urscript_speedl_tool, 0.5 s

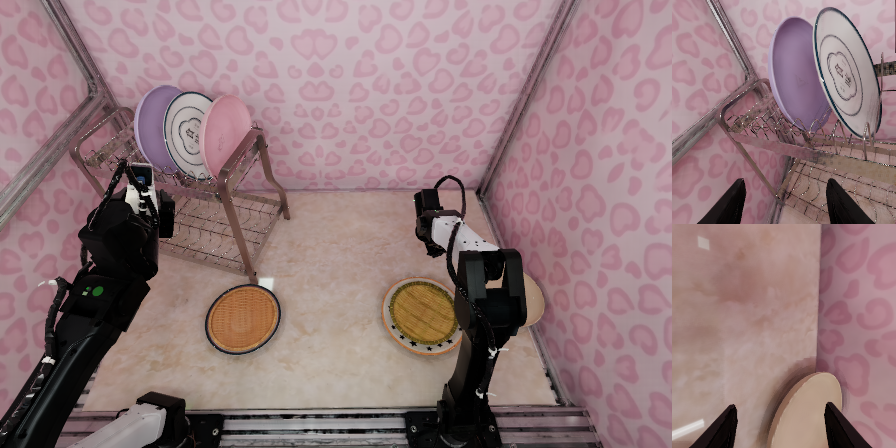R 330 773 574, 60 73 33, 77 -64 2, 59. L -376 466 467, -33 8 94, 89 36 28, 59. Camera 873, 0 77 64, 100 1 0

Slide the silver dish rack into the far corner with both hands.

speedl(in_tool([0.002, -0.082, -0.085, 0.06, 0.19, 0.11]), a=5) # right
rq_move(93) # right
speedl(in_tool([-0.096, -0.055, 0.041, -0.08, 0.04, -0.09]), a=5) # left
rq_move(91) # left
